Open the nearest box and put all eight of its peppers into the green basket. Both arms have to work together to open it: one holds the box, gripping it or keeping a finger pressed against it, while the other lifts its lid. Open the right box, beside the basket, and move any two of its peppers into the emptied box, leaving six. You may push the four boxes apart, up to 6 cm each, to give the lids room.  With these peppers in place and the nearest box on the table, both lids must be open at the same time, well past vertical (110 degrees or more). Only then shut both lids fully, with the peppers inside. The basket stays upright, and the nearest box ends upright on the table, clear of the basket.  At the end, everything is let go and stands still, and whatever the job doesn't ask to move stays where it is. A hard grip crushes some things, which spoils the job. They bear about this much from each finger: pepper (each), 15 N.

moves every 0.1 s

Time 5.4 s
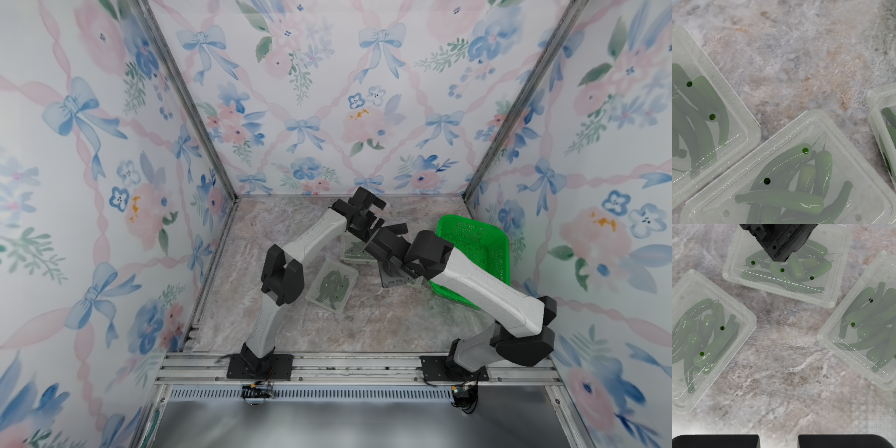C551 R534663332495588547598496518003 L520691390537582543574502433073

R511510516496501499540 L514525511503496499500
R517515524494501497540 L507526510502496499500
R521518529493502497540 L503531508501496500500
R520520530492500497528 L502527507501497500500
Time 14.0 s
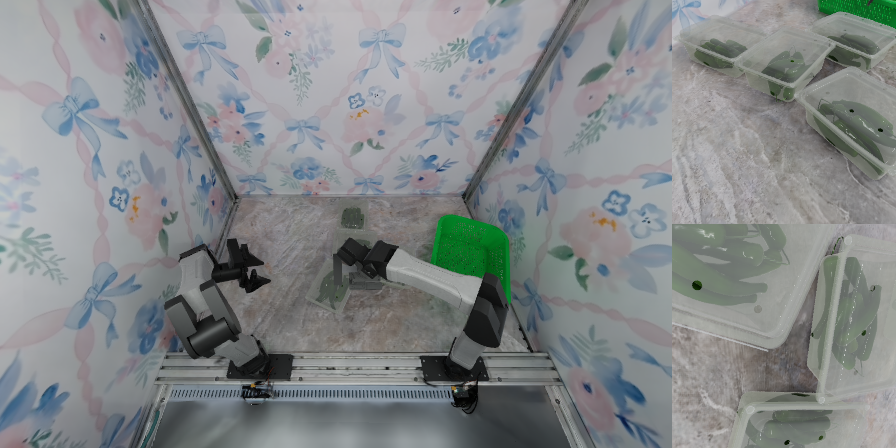C551 R528690351498589547499453588074 L436692356580543543547502412073

R491521498
R492520498
R493519498
R494520497
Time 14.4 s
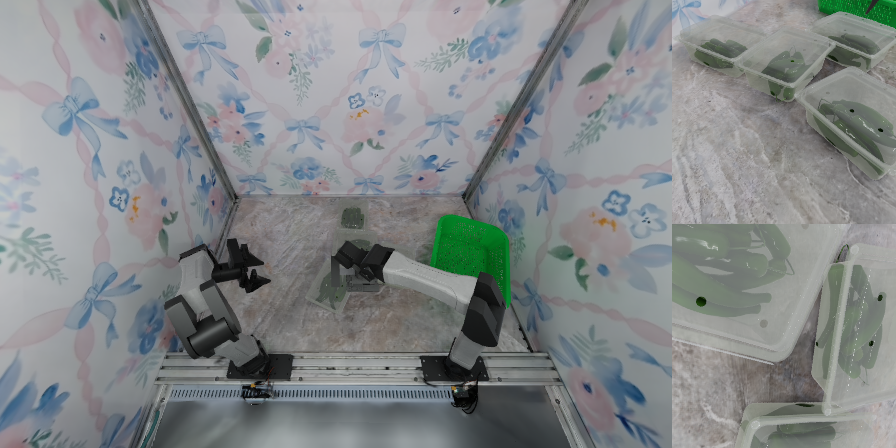C551 R527693351497588547500453588074 L436692356580543543547502412073

R494520497
R495518497
R496516498
R497513498
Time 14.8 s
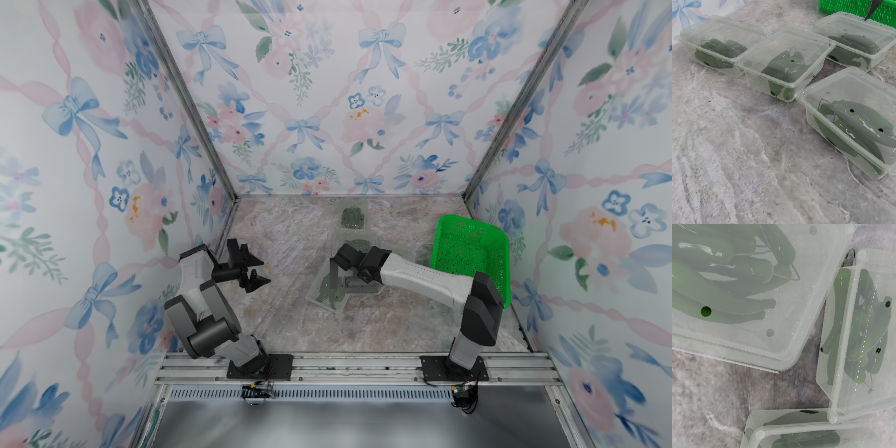C551 R525695351497588547500453588074 L436692356580543543547502412073

R498512498
R499512498
R499512498498501498500
R499510498
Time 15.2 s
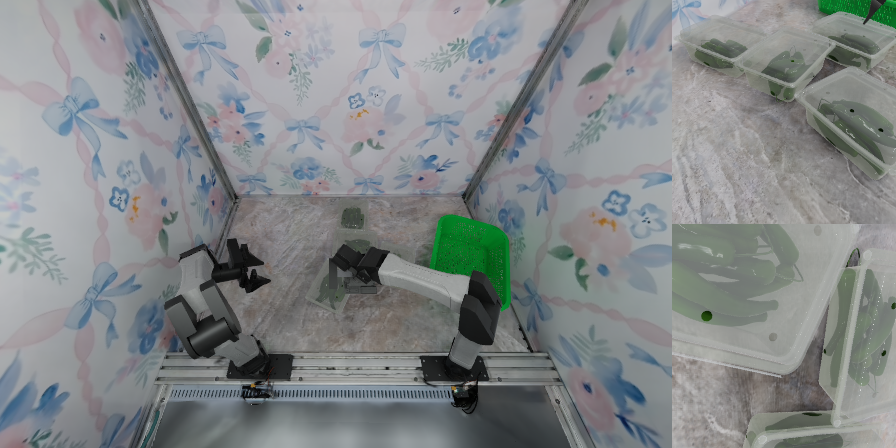C551 R525697351499589546500454589074 L436692356580543543547502412073

R500506498
R499502499
hold
hold
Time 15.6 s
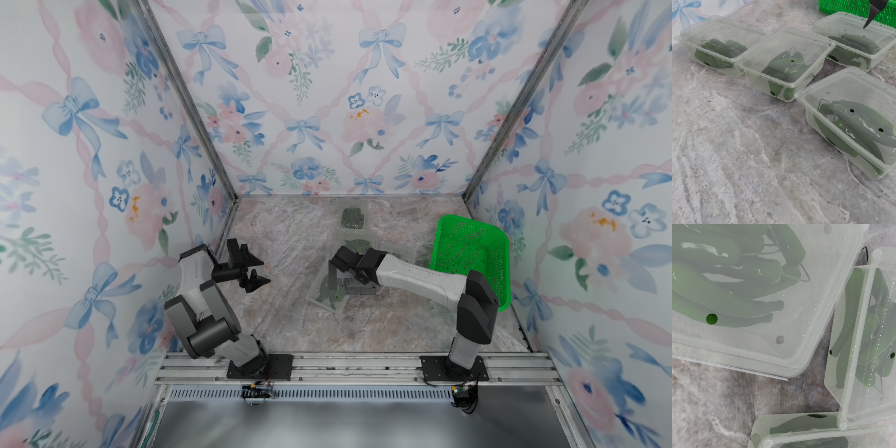C551 R525698350499589546500454589074 L436692356580543543547502412073

hold
R500506500
R500513500
R500519500
R500521500
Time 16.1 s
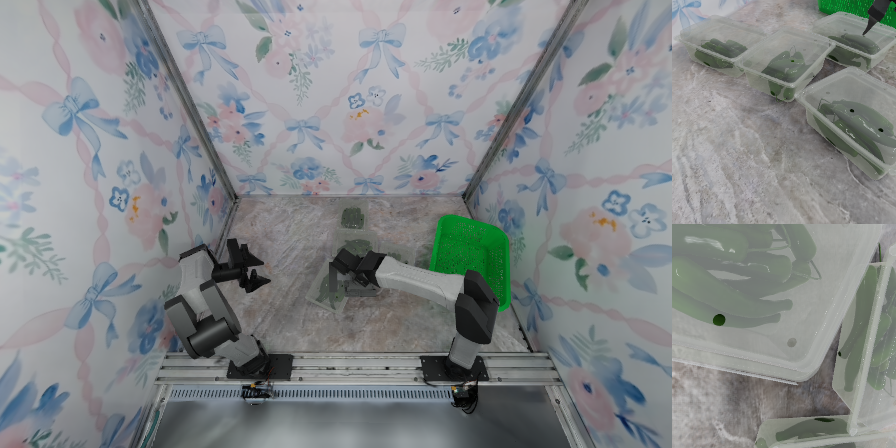C551 R526702350500589545500455589074 L436692356580543543547502412073

R498521501
R497520502
R496512503
R495505503
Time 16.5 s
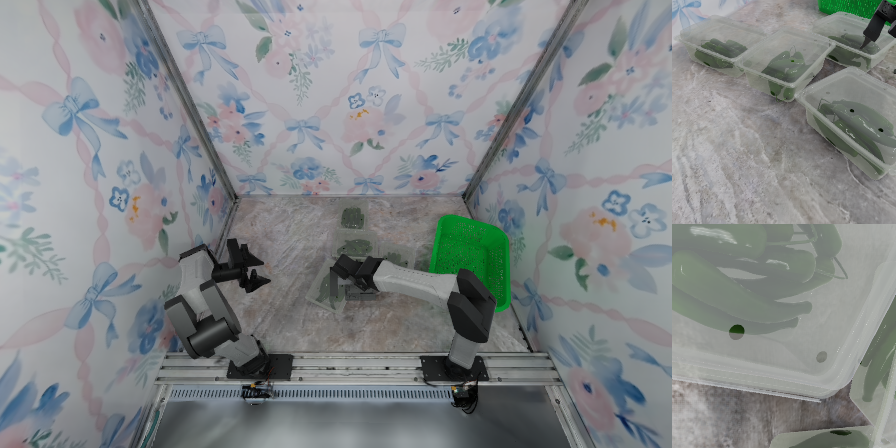C551 R526708350501589545499455589074 L436692356580543543547502412073

R496500508
R499498512
R500495513
R500492513
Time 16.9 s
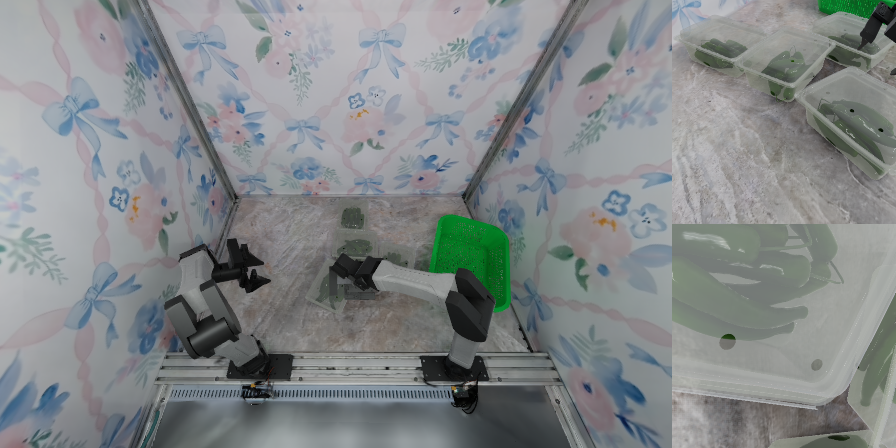C551 R526708351500589546500454589074 L436692356580543543547502412073

R499488513
R499485512
R500484510
R502484508
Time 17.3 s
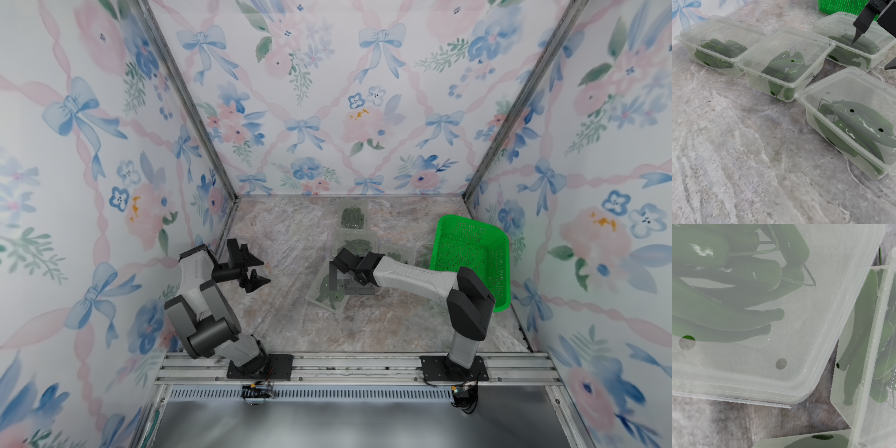C551 R525705354499588547501453588074 L436692356580543543547502412073

R502484507
R503483507
R503483506
R503484506
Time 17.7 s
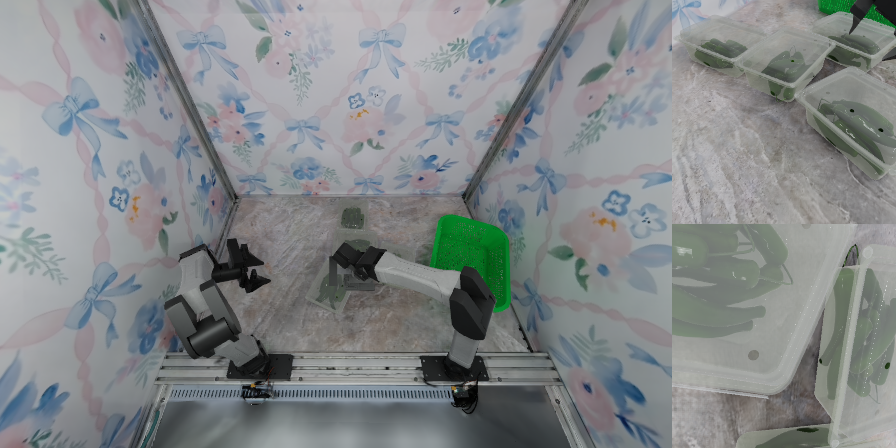C551 R525701356499588548501452588074 L436692356580543543547502412073

R503488504498498499500
R503492502498498499500
R502495494498498499500
R500496490
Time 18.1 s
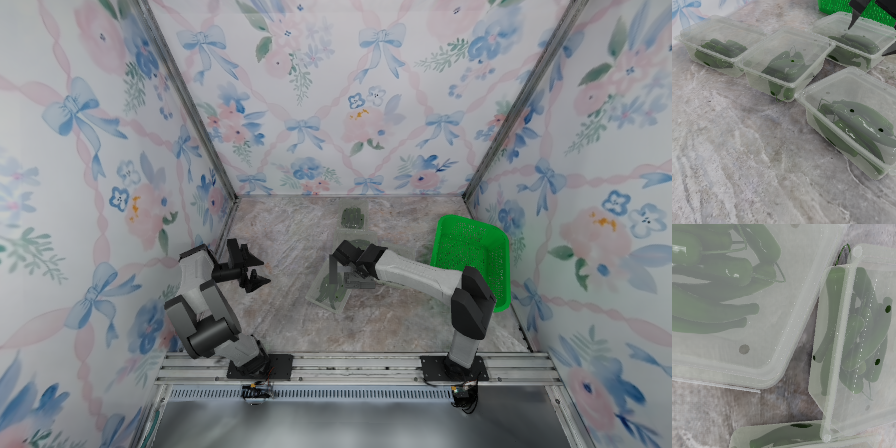C551 R526700357499588548500452588074 L436692356580543543547502412073

R500495488
R501496488501499499500
R502497489505500499500
R504497492509500500500
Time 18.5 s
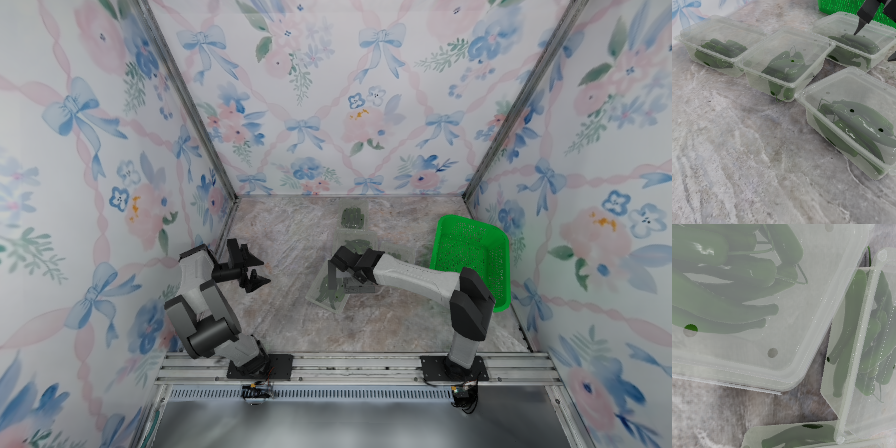C551 R526702353501588547497453588074 L436692356580543543547502412073

R503492497514501502500
R500487502517501504500
R498485505519501505500
R496486505520501506500
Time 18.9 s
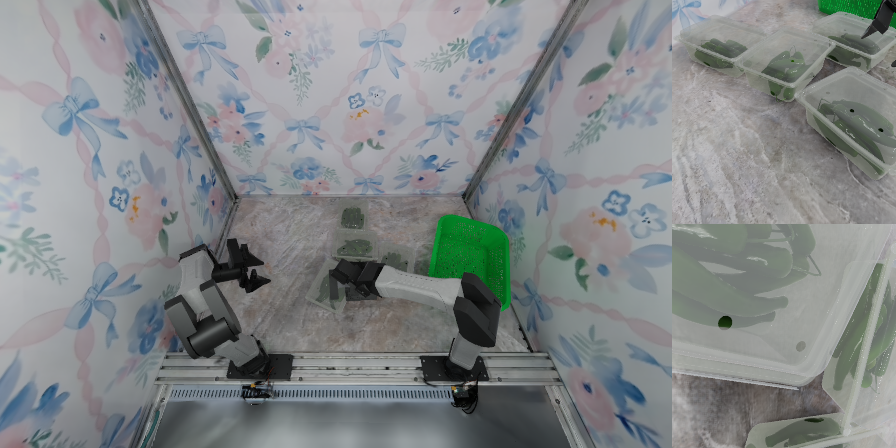C551 R527704351502582558495442582074 L436692356580543543547502412073

R497487505520501505500
R497487505520502505500
R497486505520502506500
R497484506515502506500
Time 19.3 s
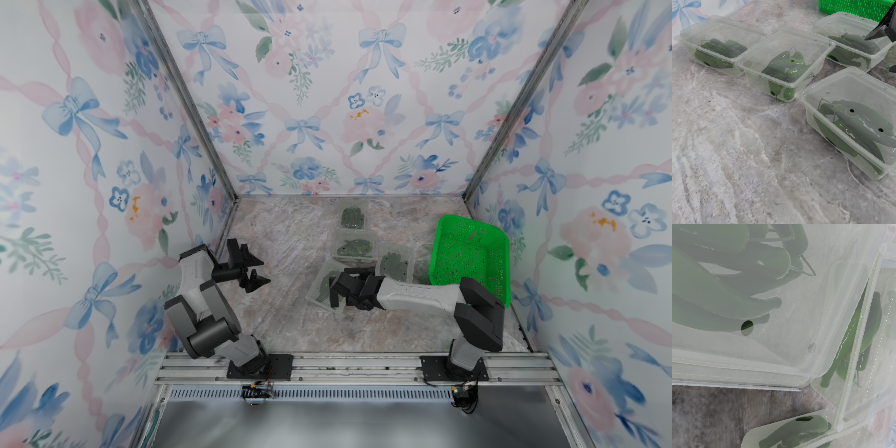C551 R527705351502572569494431572074 L436692356580543543547502412073

R497483506511502506500
R496482507507502506500
R498484505505501505500
R499486503504501504500
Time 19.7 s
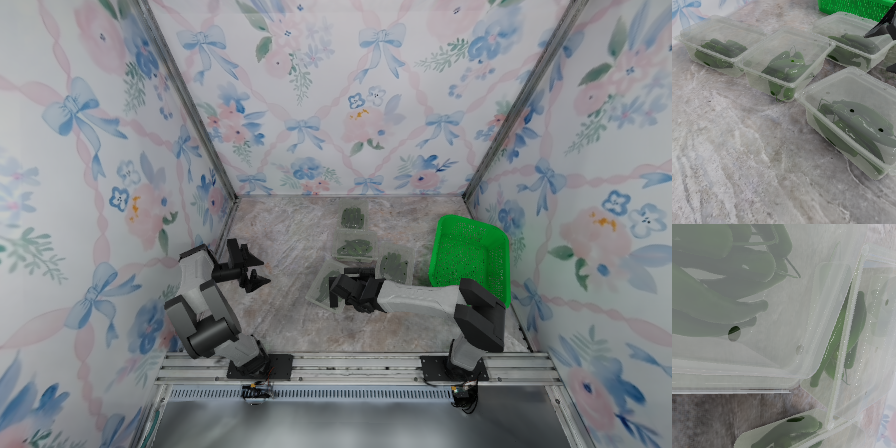C551 R526704352501568573496427568074 L436692356580543543547502412073

R499486503503500504500
R499488502503500503500
R500493502
R500498501
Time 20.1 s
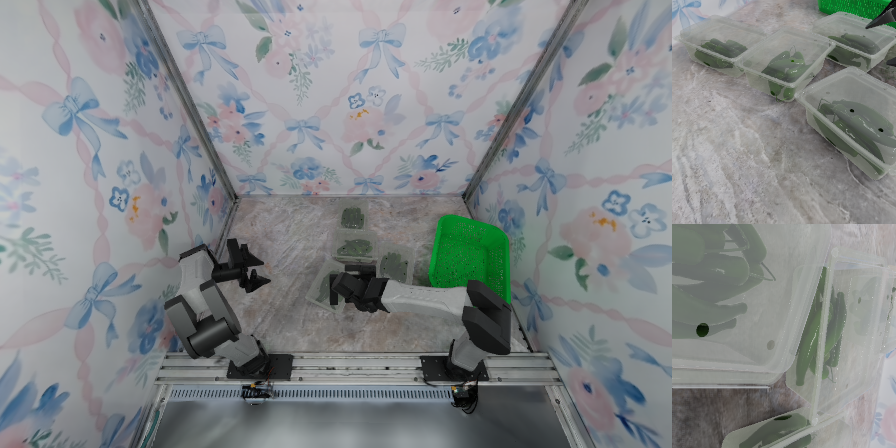C551 R526700353499566575500425566074 L436692356580543543547502412073

hold
R501502500
R501502500
R501502500
R501502500
hold
R501502500
R501502499
R500502499
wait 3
R501501506499502500500
R501501512499505500500
R500500516499506500500
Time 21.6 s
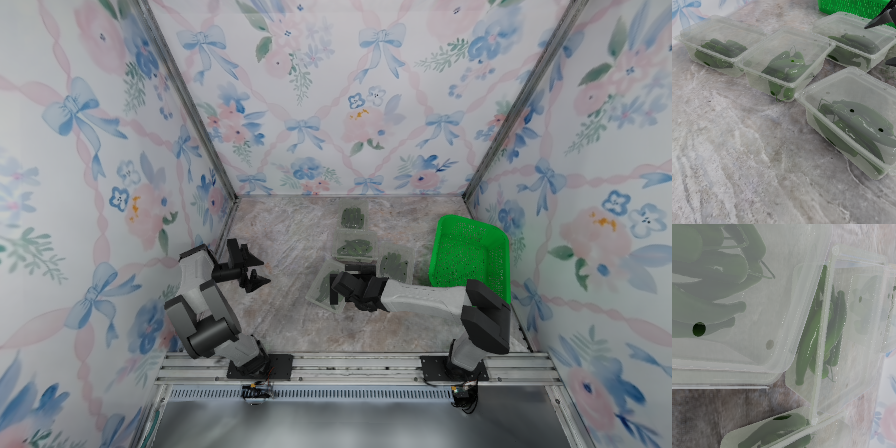C551 R526701354500566575499425566074 L436693356580543543547502412073

R499500519500507500500
R500495516500507500500
R500491513500506500500
R502486508500504500500
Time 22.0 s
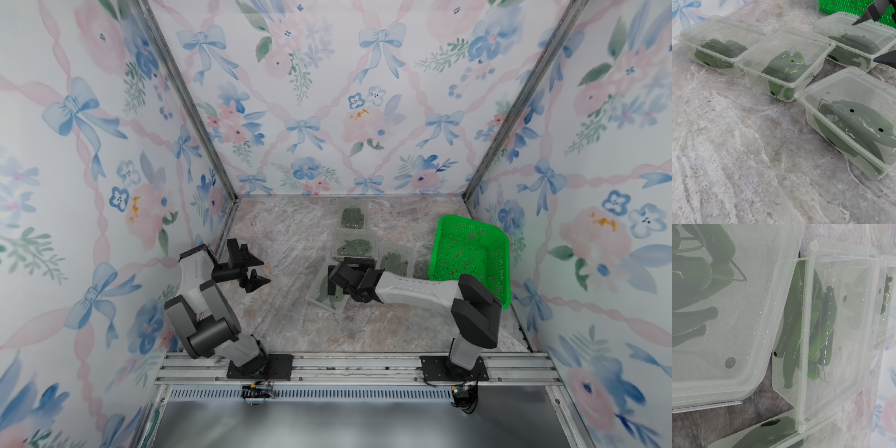C551 R526699359504566575503425566074 L436693356580543543547502412073

R504482505500503500500
R508479501
R510473499
R513466499
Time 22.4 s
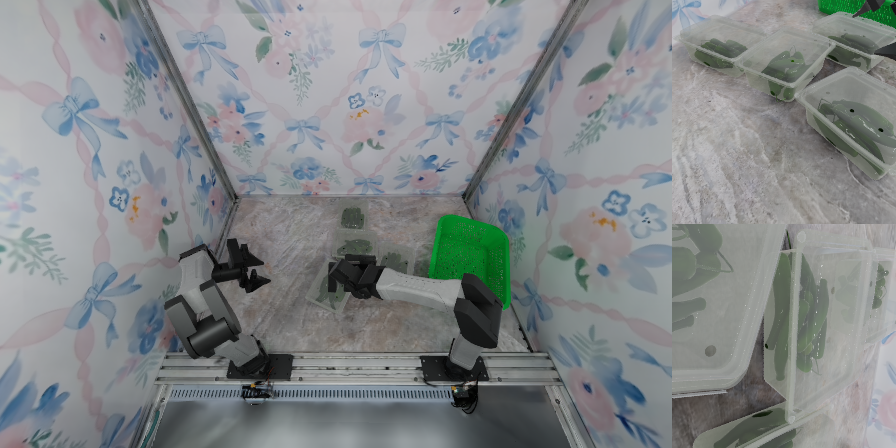C551 R527696359506567574503425567074 L436693356580543543547502412073

R515460498
R518458497
R520460496
R516472497
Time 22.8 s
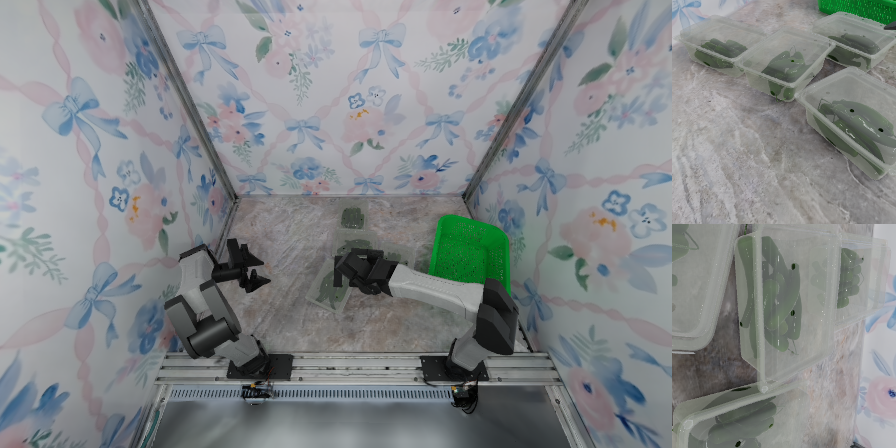C551 R532686359506565575505424565074 L436693356580543543547502412073

R510483498
R504491499
R502493499
R496497500
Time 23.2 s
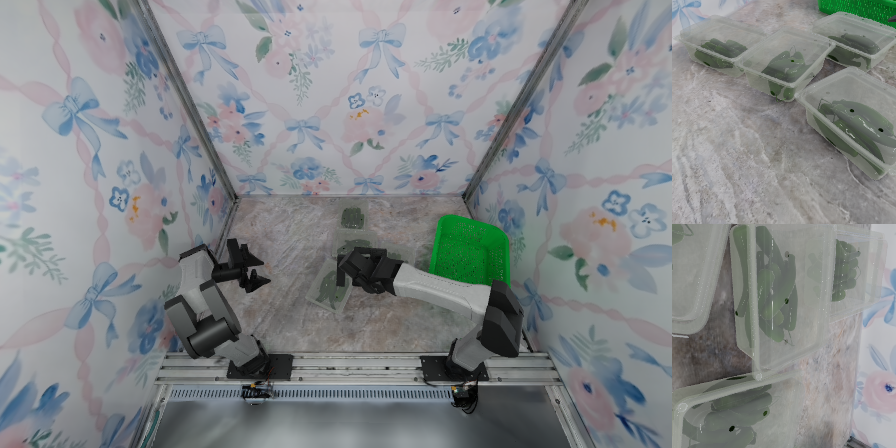C551 R534684358506566575504425566074 L436693356580543543547502412073

R491501499
R487502493
R487505489
R488505485
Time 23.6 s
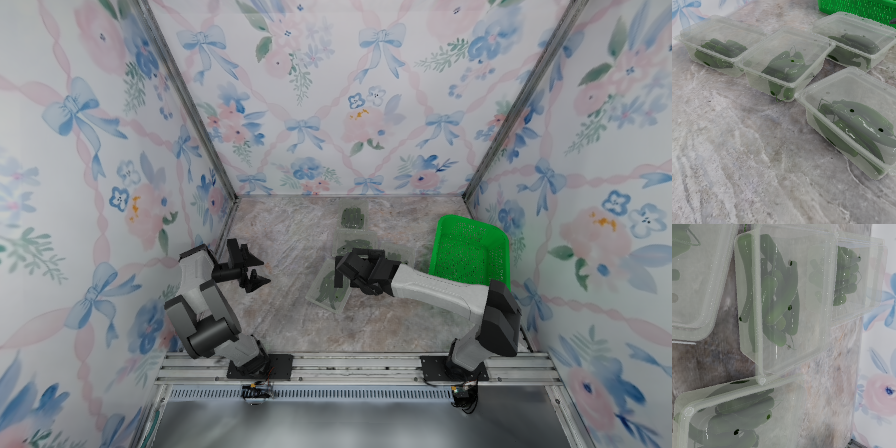C551 R531685356505566575504425566074 L436693356580543543547502412073

R491503488
R495501491
R496501492
R496501492
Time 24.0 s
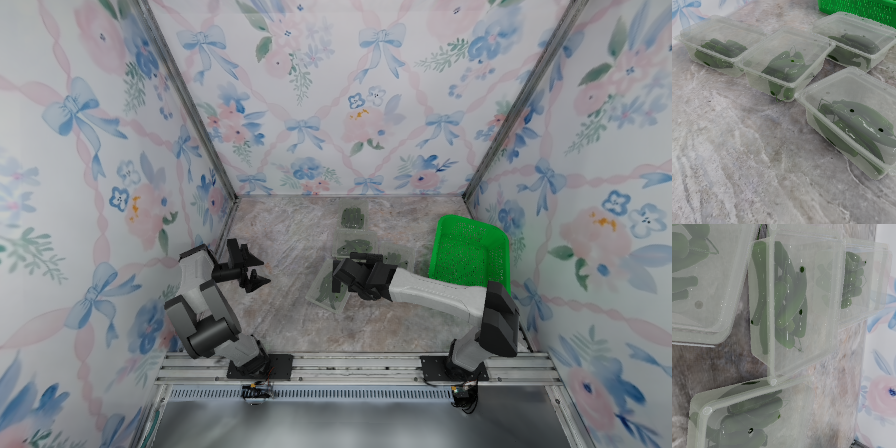C551 R530685353505566575504425566074 L436693356580543543547502412073

R494501491
R494501491
R495501492
R497500495
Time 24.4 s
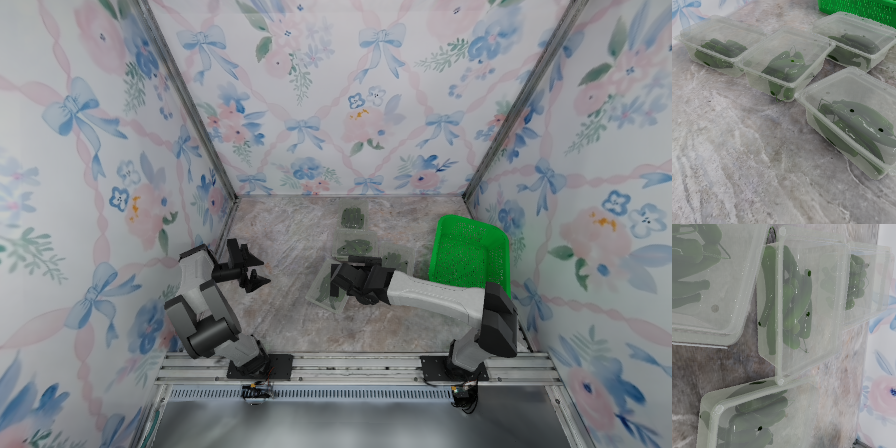C551 R529685351505566575504425566074 L436693356580543543547502412073

R498500498
hold
R498500500
R497500500
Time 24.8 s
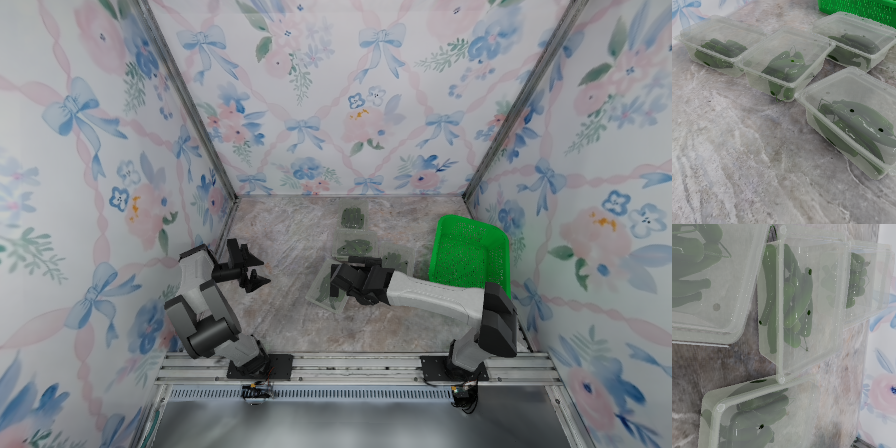C551 R529685350506566575505425566074 L436693356580543543547502412073

R498500500
hold
hold
hold
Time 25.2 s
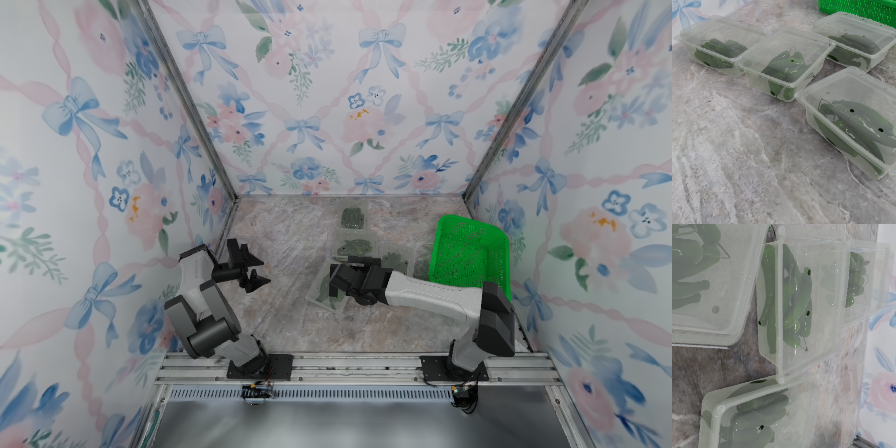C551 R528685350506566575505425566074 L436693356580543543547502412073

hold
R502508503493500500500
R506515507486500501500
R508522509481500502500
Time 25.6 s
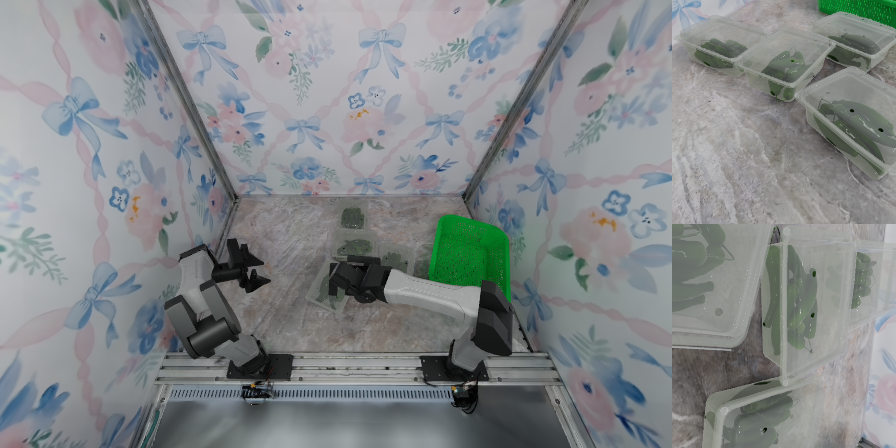C551 R529687351507569572506428569074 L436693356580543543547502412073

R510524509479500502500
R507523505480498502500
R501518501484496502500
R500515499486496502500
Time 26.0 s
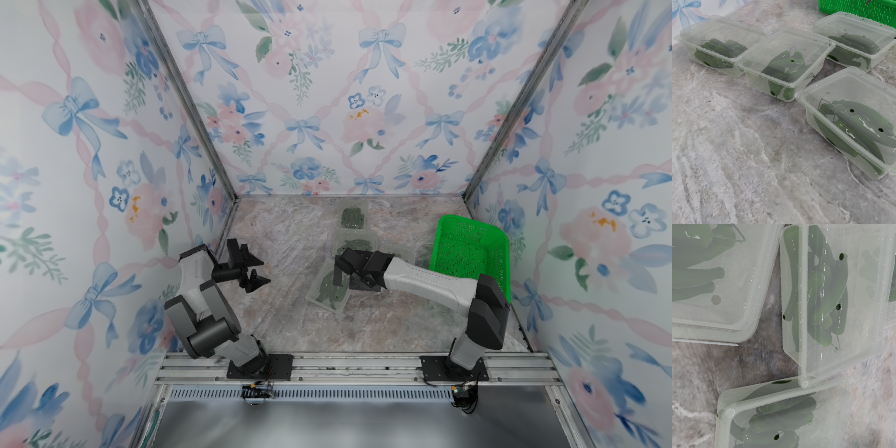C551 R532692354507580560509439579074 L436693356580543543547502412073

R500513500488496502500
R501513501488497502500
R502512502489497502500
R502512502489498502500
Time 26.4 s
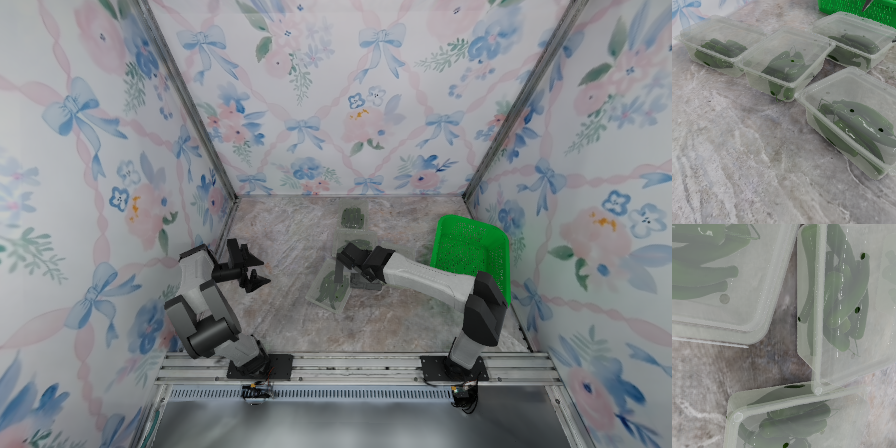C551 R533695355506585553509447584074 L436693356580543543547502412073

R502511501490498502500
R501509500492498501500
R500506499494497501500
R499504498495497501500
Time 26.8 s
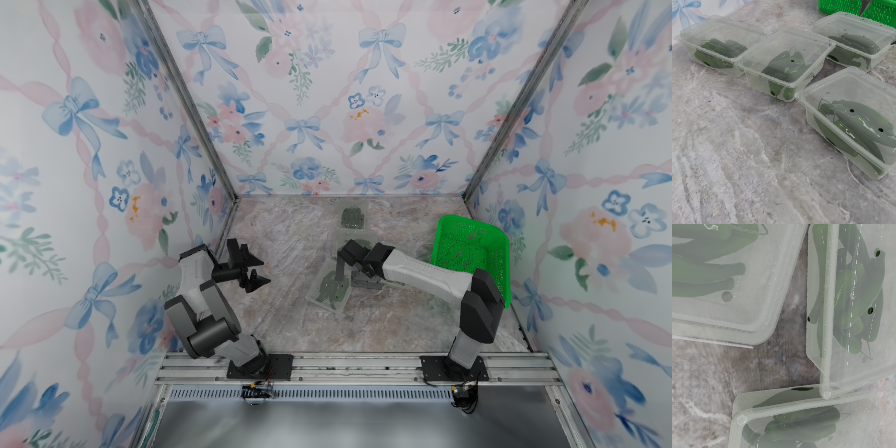C551 R533697355506587549509451587074 L436693356580543543547502412073

R499503499496498501500
R500503499497498501500
R500503500497498501500
R501503500
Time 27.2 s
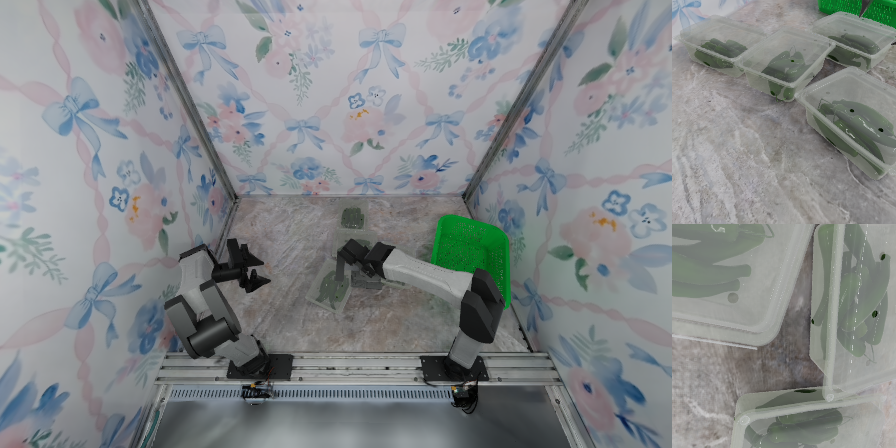C551 R533697355504588547508453588074 L436693356580543543547502412073

R501502500
hold
hold
hold
